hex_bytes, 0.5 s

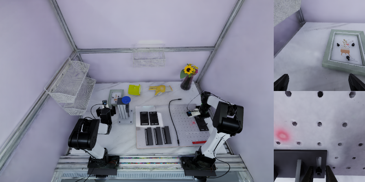R 492 848 434, 12 99 -1, -6 2 100, 17. L -275 784 496, -30 33 89, 95 12 28, 95. Camera 879, -2 76 65, 100 3 0

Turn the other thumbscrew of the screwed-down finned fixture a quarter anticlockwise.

7C975F5D0816800803647800800800800800800000
